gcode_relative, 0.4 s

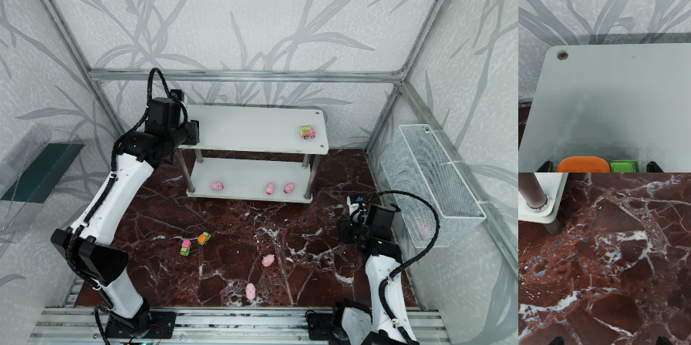R 278 -345 139, 69 6 -72, 8 -100 0, 53. L 484 173 373, 87 -4 -50, -5 -100 -1, 54. Camera -110 -52 894, 62 0 -78, 1 -100 0

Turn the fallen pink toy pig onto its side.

T1 G91 G1 X0.0 Y0.0 Z0.0 A0.0 B0.0 C0.0 S53.5
T2 G91 G1 X-0.3 Y0.1 Z-0.5 A0.1 B0.1 C-0.1 S70.6
